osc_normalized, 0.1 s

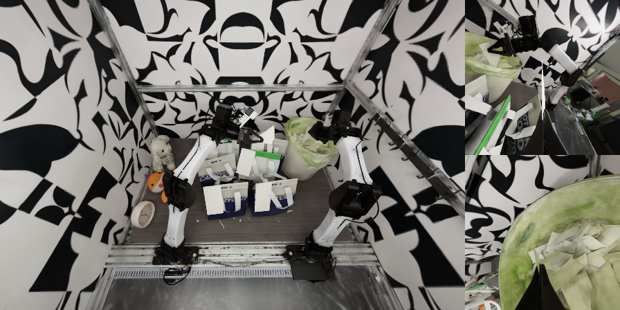R 504 -360 310, 75 16 -64, -30 -79 -54, 0. L 358 -67 403, -28 -96 -10, -80 17 58, 0. Camera -118 61 893, 63 -2 -78, -1 -100 1

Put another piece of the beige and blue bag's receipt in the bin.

[0.001, 0.000, 0.005, 0.002, -0.008, 0.000, 1.00, 0.000, 0.000, 0.000, 0.000, 0.000, 0.000, 1.00]
